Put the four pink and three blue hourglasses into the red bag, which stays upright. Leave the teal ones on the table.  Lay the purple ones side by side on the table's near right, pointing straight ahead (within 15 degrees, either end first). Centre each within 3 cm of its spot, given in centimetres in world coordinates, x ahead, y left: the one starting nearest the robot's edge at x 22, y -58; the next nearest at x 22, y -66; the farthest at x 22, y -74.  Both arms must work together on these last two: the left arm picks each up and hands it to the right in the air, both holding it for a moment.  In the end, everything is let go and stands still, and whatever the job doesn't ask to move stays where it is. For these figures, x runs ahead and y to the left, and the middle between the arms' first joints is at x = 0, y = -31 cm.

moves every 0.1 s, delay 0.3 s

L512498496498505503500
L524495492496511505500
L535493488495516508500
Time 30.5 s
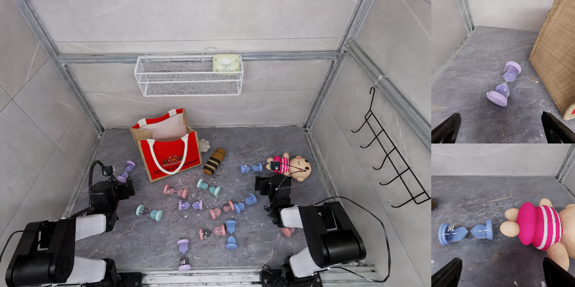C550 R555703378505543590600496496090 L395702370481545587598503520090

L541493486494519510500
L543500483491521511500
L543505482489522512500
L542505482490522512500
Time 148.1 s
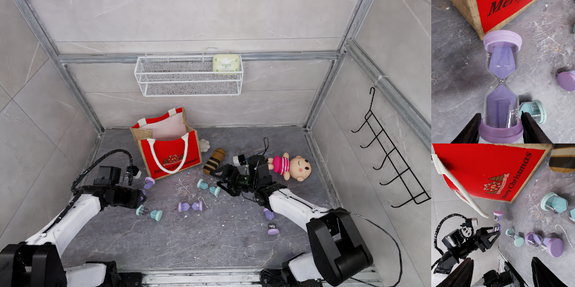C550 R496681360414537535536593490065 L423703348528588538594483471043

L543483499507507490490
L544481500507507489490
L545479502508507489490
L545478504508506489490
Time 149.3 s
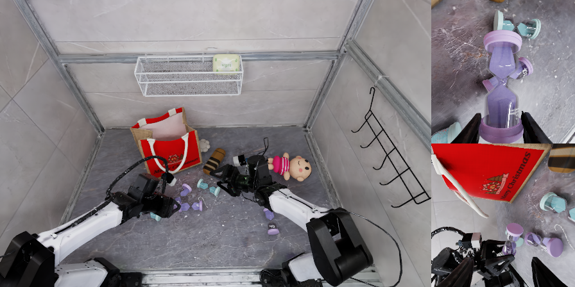C550 R496681360414538535536593489065 L459701342550581532582469451043

L518473515508501493490
L519473514508501493490
L518473514508501493490
L516473514508500493490
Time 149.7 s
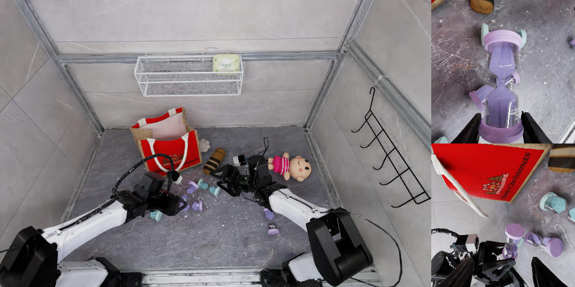C550 R496681360414538535536593489065 L464699343553578533580467449043

L515474514508500494490
L515474514508500494490
L514474513508501494490
L511475513508500494490
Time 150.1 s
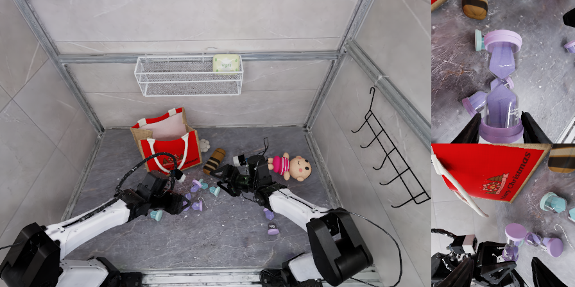C550 R496681360414538535536593489065 L467698344555577533578466448043

L509476512508500495490
L508477511507500495490
L508477511507500495490
L507477511507500495490
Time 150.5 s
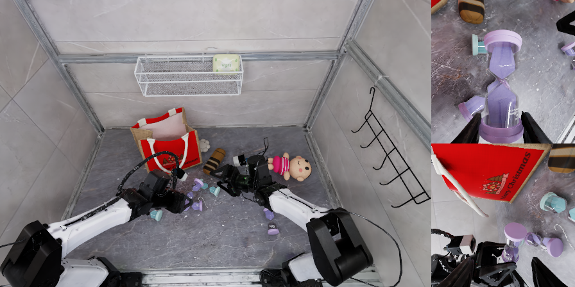C550 R496681360414538535536593489065 L470697345556576534578466447043

L507477511507500495490
L506480510506500496490
L504485506505500497490
L501491503503500498490
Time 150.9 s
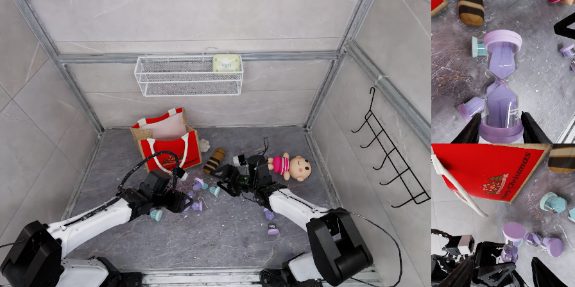C550 R496681360414538535536593489065 L470696345556575534578466447043

L500495500
L499497500
hold
hold
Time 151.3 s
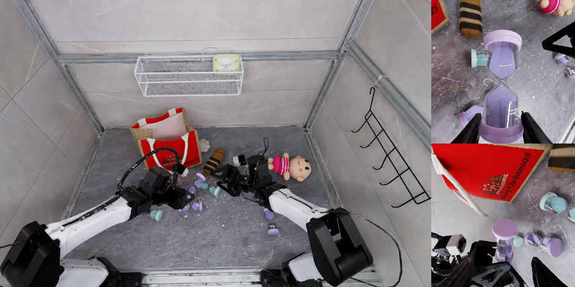C550 R496681360414538535536593489065 L472692347559571538577466446043

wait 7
L500502499
R488503505 L500501498
R477507509 L500501499
R479506509
R481504511502501501500 L500502499
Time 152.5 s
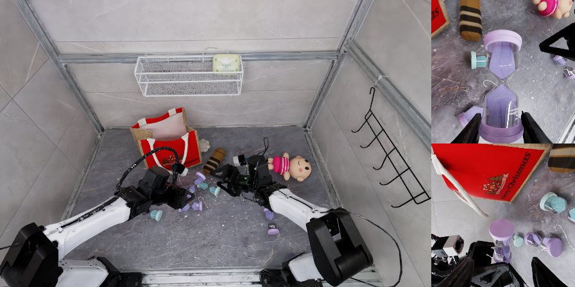C550 R496681360414538535536593489065 L472691348559571539576466445043

R484500512503502501500 L500502499
R482499512503501502500 L500502499
R484501510
R488501510
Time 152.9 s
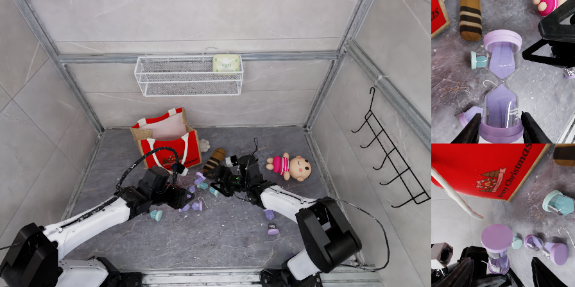C550 R488685362414540532539592489065 L472691348559571539576466445043

R489500509501502502500
R491498508501502502500
R491498506
R492499506
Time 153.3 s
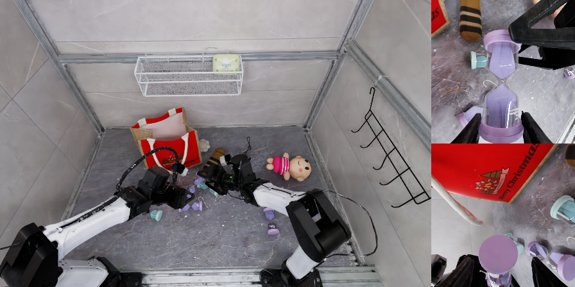C550 R483687364414540532539592491065 L472691348559571539576466445043

R492500506
R493500506
R496498505
R498497504
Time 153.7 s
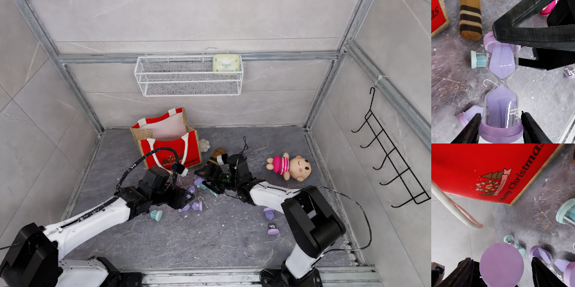C550 R480688365414539532539592491065 L472691347559571539576466446043

R499497503
R499497502
R499498502
R499498502
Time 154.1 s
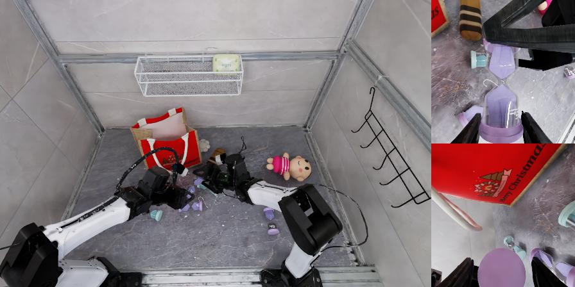C550 R479688366414539533539592491065 L472691347559571539576466446043

R499498502500501501460
R500499501500501501460
R500499500500501500460
R500499500500500501460
R499498499500500501460
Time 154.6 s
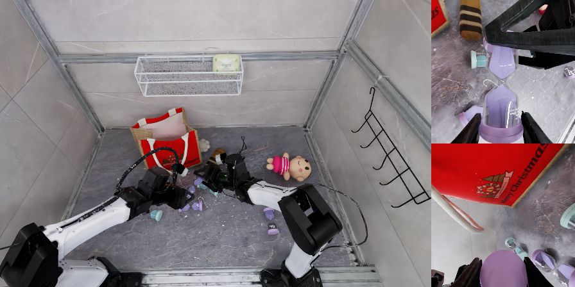C550 R479688366414538534538592491047 L472691347559571539576466446043

R499499499500500501460
R500499500
hold
hold
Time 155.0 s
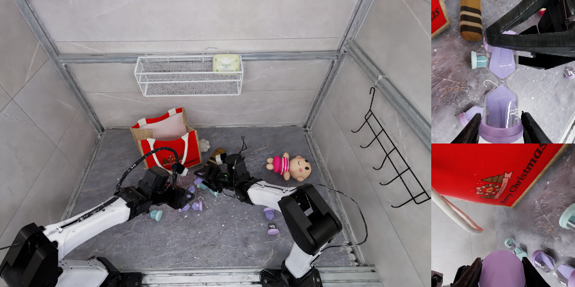C550 R479688367414539534538592491043 L472691348559571539577466445043

hold
hold
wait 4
L500501499499500500522
L500501499499500500522
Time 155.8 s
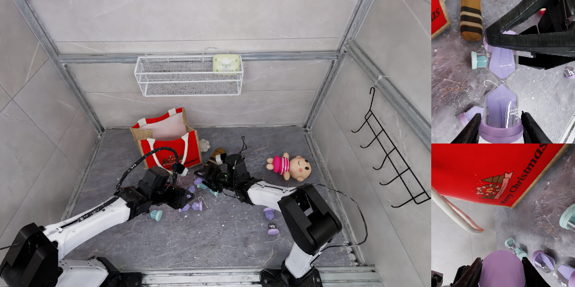C550 R479688367414538534538592491043 L472691348559571539577466445043

L500501499499500500520
R501502499
R501504498
R501504498
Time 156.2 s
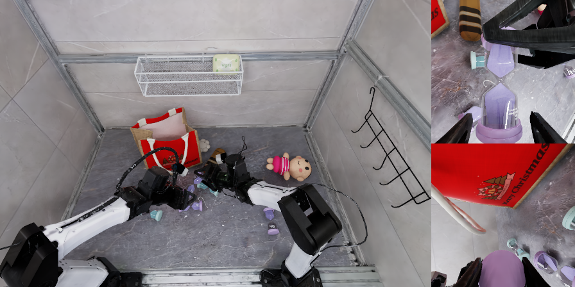C550 R479687367414537535536593490043 L472691347560570539576466445064

R501504498
R501504498
R501503498 L490493494
R501502499 L482485488
L479481484500502502500
L480481485500504504500
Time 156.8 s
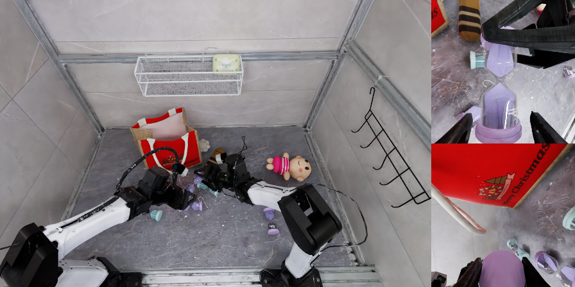C550 R479687367414537535536593490043 L472691347560571538576465445064

R513500502500499496490 L489493489499510510500
R526500505499499493490 L498499495498514515500
R537501503498498489490 L504502500498517517500
R544498504499498487490 L506507500498519519500
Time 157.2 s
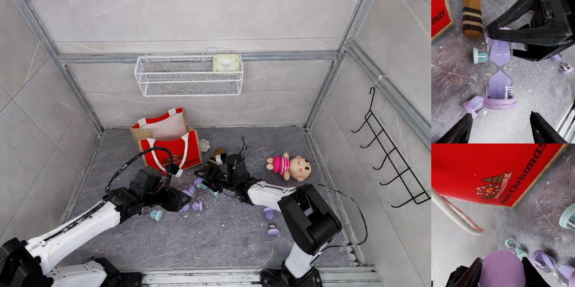C550 R479689366414539534538592490043 L467686343559572537576467444064

R543497498498496486490 L506510498498520519500
R542501492497494485490 L507510497498521520500
R542505487494493485490 L506510499499521520500
R543506484493493485490 L505510499499521520500
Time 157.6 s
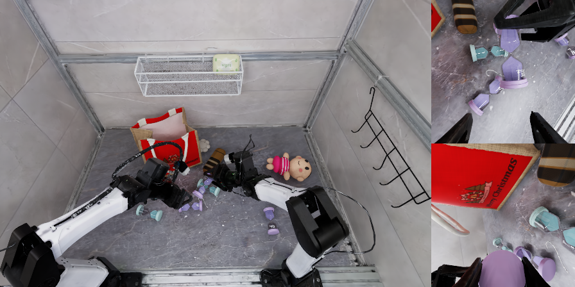C550 R490691368420550533549586488043 L469687345553581527571476434064

R543505481493493486490 L504510499499521521500
R543503480493493486490 L504510499499521521500
R544501479492493487490 L504510499499520522500
R544499479492493488490 L502511499498520522500
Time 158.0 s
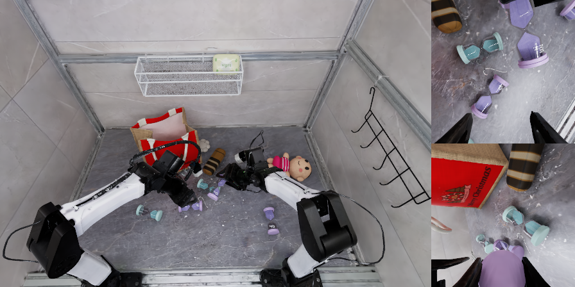C550 R502693367427562529561578486043 L473689346544588516562484423064

R545499479492493488490 L500511499498520522500
R545500478492493488490 L499510499498520522500
R545500479492494488490 L498510498497521522500
R546502479491494488490 L498510497497521523500
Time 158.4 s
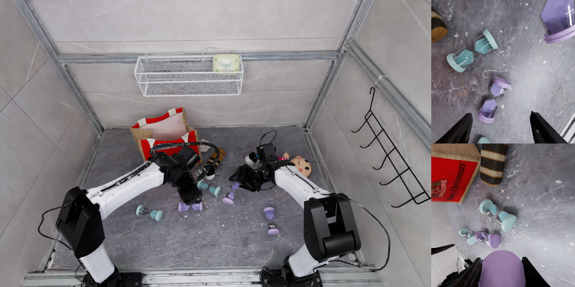C550 R517695363436574520573567485043 L478693348528596508545494411064

R546503480490494487490 L496511497496521523500
R546505481490494487490 L494512496496521523500
R546508481489494487490 L493511496496521523500
R546509480488494487490 L494511497496521523500
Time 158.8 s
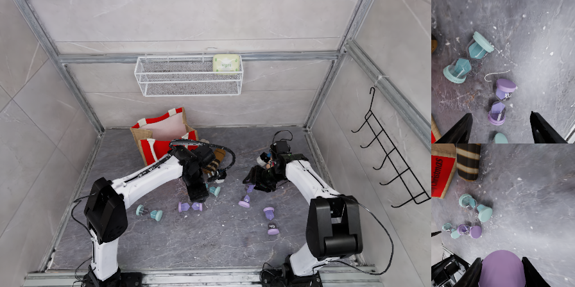C550 R531695361444582514581557486043 L482696351511599503528500404064

R546509481488494487490 L491506496496516518500
R546509482488493487490 L487503493496510513500
R546508481488493487490 L484499492496506510500
R546508481488493487490 L487497494497503507500
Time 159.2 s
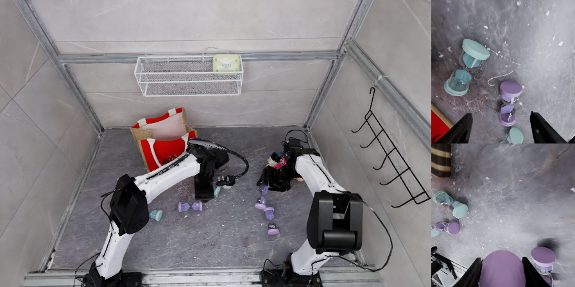C550 R545696359455589508588545487043 L486700353495600501509502400064

R546508480488493487490 L490497495498502505500
R546508480487493488490 L491499495498502505500
R546509479487493488490 L493500496498502504500
R545509478486493487490 L495500497499501503500
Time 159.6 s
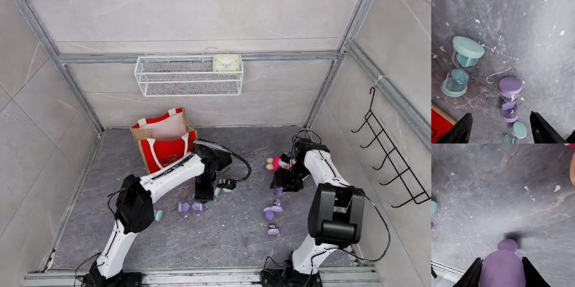C550 R560699358468595501594532490043 L484700352489599500503500400064

R545509477486493487490 L498500499
R545508477485493487490
R545511476485493488490
R544513475485493488490
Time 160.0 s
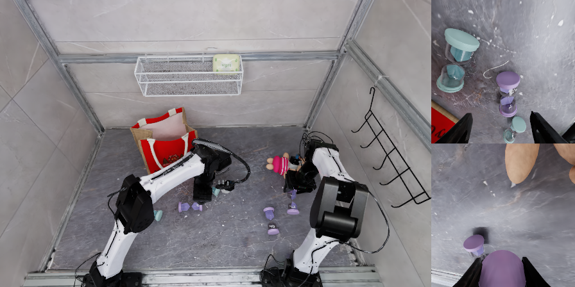C550 R574702356481598493598519495043 L482700351486599498502499400064

R534520475486494491490
R526527478488496493490
R514531480491498496490
R507532481492499498490
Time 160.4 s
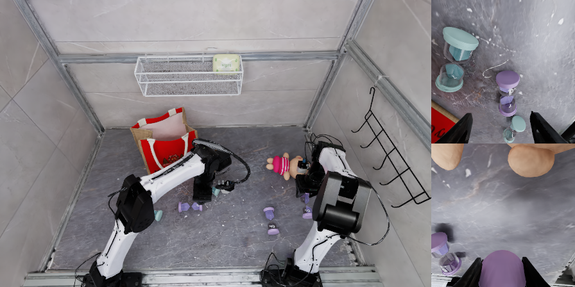C550 R585706353493599485600507499043 L482700351485599498502498400064

R504527484494500499490
R503523487495501500490
R503519487495501500490
R502517486494502500490
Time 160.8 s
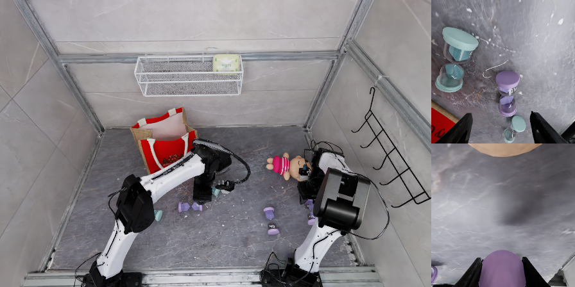C550 R591715350500598479600501504043 L482700351485599498502498400064

R501512486494502501490
R501508486494502501490
R500505485493502501490
R500505485493502501490
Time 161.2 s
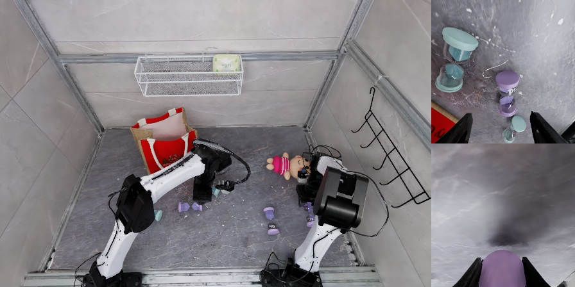C550 R592720350501598480600500504043 L482700351485599498502498400064

R500505485493502501490
R500505485493502501490
R499505486494502502518
R499503488495502502518
R498501492497501501517
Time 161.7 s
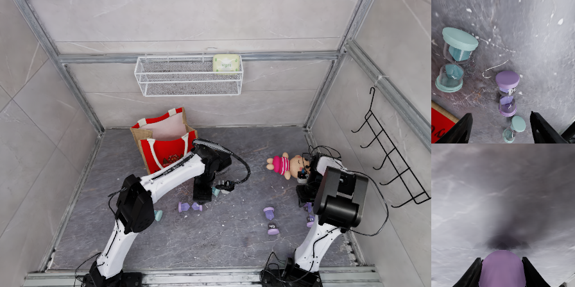C550 R592720349502598480600499504043 L482700351485599498502498400064

R498499496
R498498498
R499498500
R499498500
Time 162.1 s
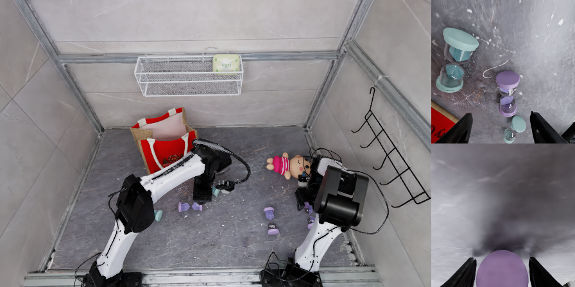C550 R592722347500597476600500503059 L482700351485599498502499400064

R499498501
R499498501
R500485503
R501472505
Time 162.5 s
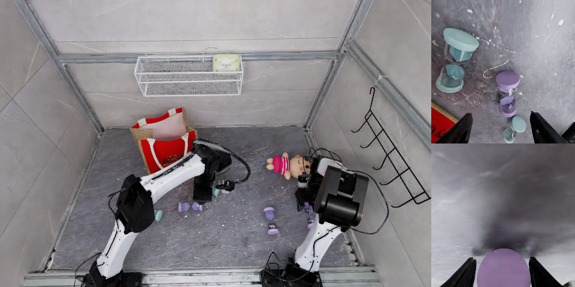C550 R592722346500597474600501503059 L482700351486599498502499400064

R501460508
R502454511
R500456508
R498464504
R497471502
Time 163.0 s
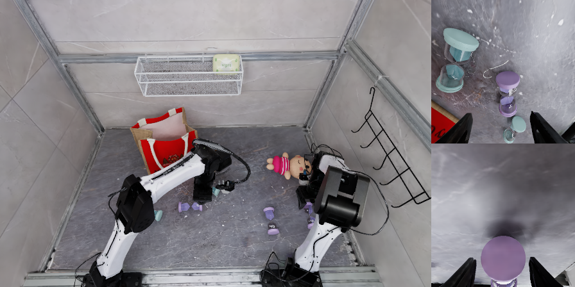C550 R592716347499596474600501502059 L482700351486599498502499400064

R497475502
R498477504
R499479505
R499480505
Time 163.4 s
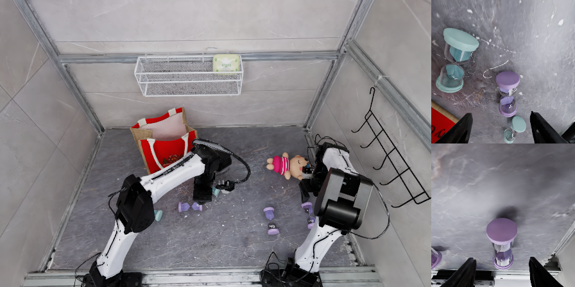C550 R593707348499596473600501502059 L482700351486599498502499400064

R499481505
R499481506
R499481506503499499500
R499485506503499499500
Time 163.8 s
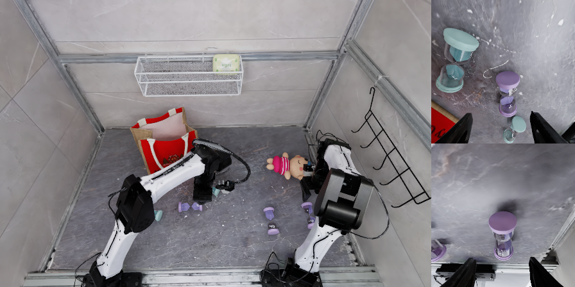C550 R593703348499596472600502502059 L482700351486599498502499400064

R499488505
R499491504503499499500
R499491505503499499500
R500491506504499499500
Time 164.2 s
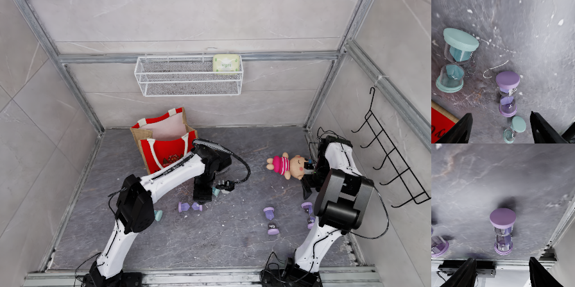C550 R593701349499596472600502502059 L482700351486599498502499400064

R500491506504499499500
R500492505503500499500
R500494504
R500497502
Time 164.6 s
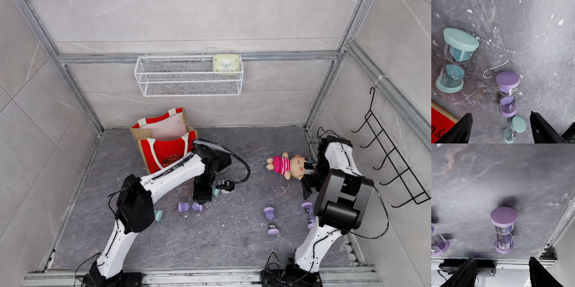C550 R592700349499596472600502502059 L482700351486599498502499400064

hold
hold
hold
R487497496504501501500 L498512495500498502500
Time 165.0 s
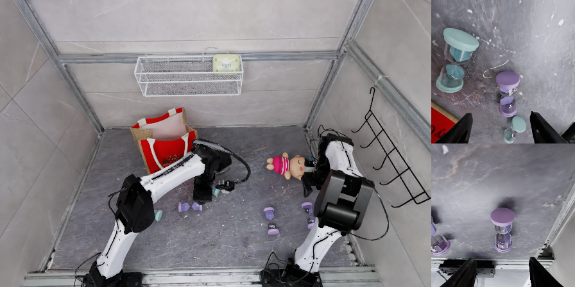C550 R593698350500597474600501502059 L482700351486599498502499400064

R476494492508502502500 L497524491500497503500
R465491487511504503500 L494535489499495505500
R461490487514506503500 L494536491500495505500
R460493489515510503500 L497532498502495503500
R460495490516512502500 L497531500502496502500
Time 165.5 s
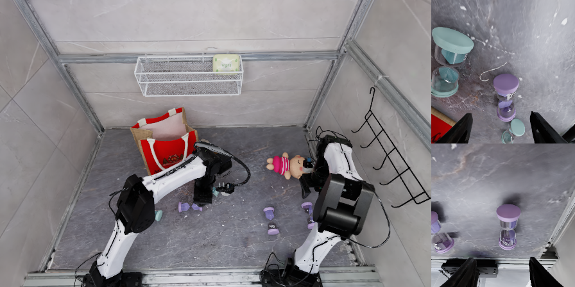C550 R588696347500597478600501502059 L482705349483598497503498400064

R461496491516513502506 L497529500501497502500
R462495492516514501506 L496526499
R463494492517514501500 L497521500
R463494492517513502500 L496519499
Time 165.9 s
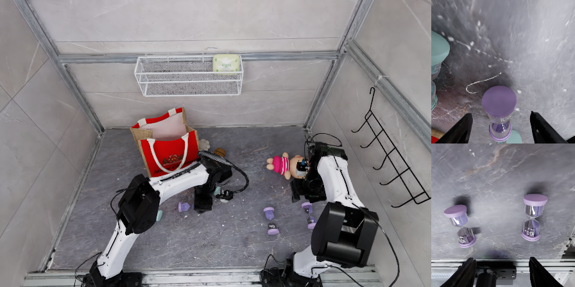C550 R575691340498600493600502496061 L481714347480598497506498400064

R464493491517513503500 L496514499
R465493490516512503500 L496510498
R466493489516511504500 L495506498
R468492488516511505500 L495505498
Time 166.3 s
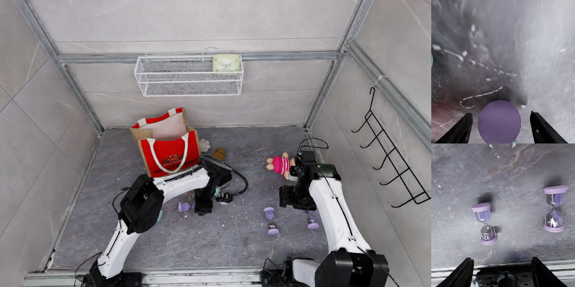C550 R564687335498600508599503489065 L481719347480598497507499400064

R472492487517511506500 L494505497499499501494
R473491486518511507500 L494505497499499502494
R475491486520510510500 L495503498499499501460
R476489487521510512500 L497500500500499500460
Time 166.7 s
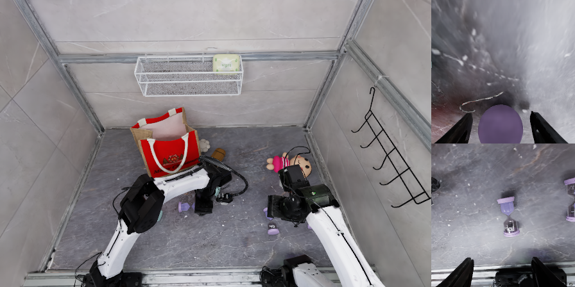C550 R550682327493596527599511487065 L481721348480598498507499400063

R478490492521511515500 L498500500500499500460
R479489497520513518500 L498500499500499500460
R479492505519515520500 L498485499499499500460
R478490510520516522500 L498470499
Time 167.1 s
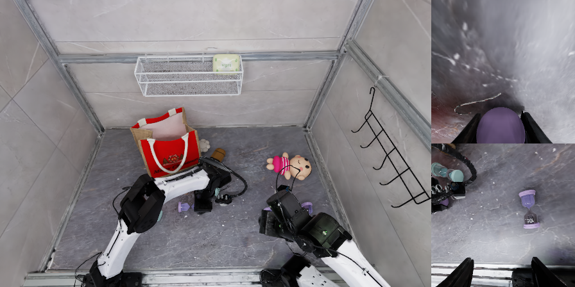C550 R540678316482588545597524493065 L480722347479598498507499400043

R485491514516516518500 L499469499
R483489516516517519500 L504458500499498497490
R481489517517517520500 L507450498498497494490
R480491514516513517500 L506452497498496493490
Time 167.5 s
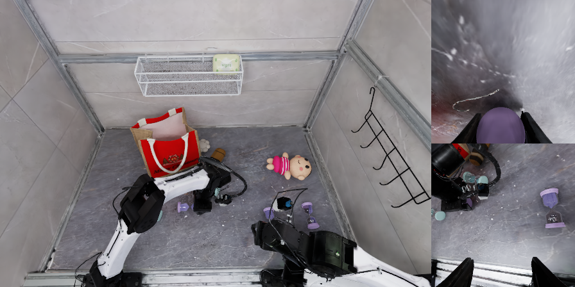C550 R534678312468576557591541498065 L479720347478597496508498400043

R478491513518514519500 L512456494495493488490
R476491513520515521500 L517460491492489484490
R475495511523515521500 L525461492490486480490
R477495511524516523500 L530461492490485477490
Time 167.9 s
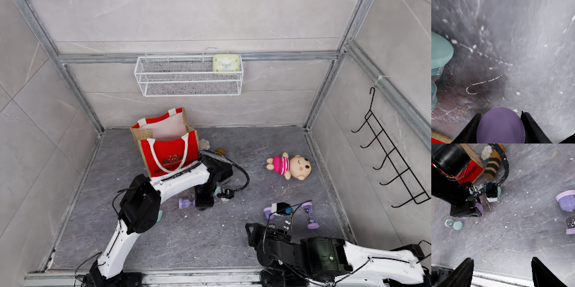C550 R529677312463565566586552497065 L482713347481598495509497400043

R483496515525518523500 L534461492489485476490
R487498517525518522500 L537460491489485476490
R492494514518515518500 L541456493489484475490
R494489509512510514500 L543455493488484474490
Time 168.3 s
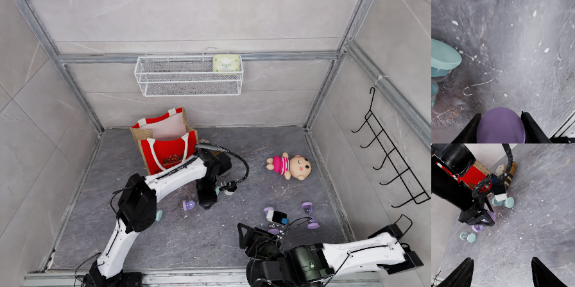C550 R522679314461545580576565501065 L488706345497599485522485403043

R496486506508507511500 L544454494487484474490
R499491504506505507500 L545454496487484474490
R501495504505504504500 L546453498487484474490
R501497503504504502500 L547454499486485474490
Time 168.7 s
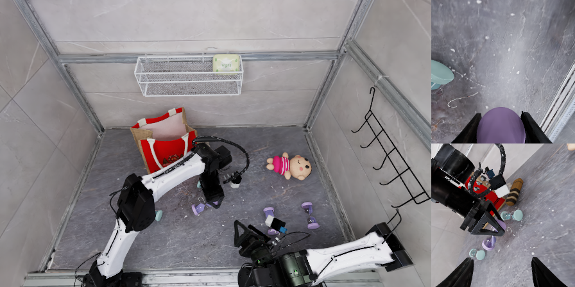C550 R519680317465528589568574503065 L498699343518595475532470410043

R501499502503503501500 L544456501486487475490
L541459503487489476490
L536465504489491479490
L526474504492494484490
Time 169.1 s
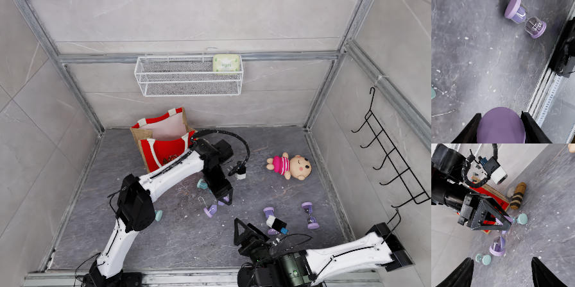C550 R519678317466523591564577504065 L509690342540586469539453421043

L523476505494495486490
L521477505495496487490
L521477505496497487490
L520477505497498488490
